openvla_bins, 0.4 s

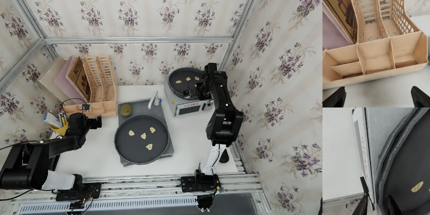R 222 -64 883, -11 29 95, -16 -95 27, 24. L -414 53 888, -8 -42 90, 99 6 11, 88. Camera 844, 2 -62 -78

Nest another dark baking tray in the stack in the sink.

127 129 134 128 128 129 71 128 128 128 128 128 128 255
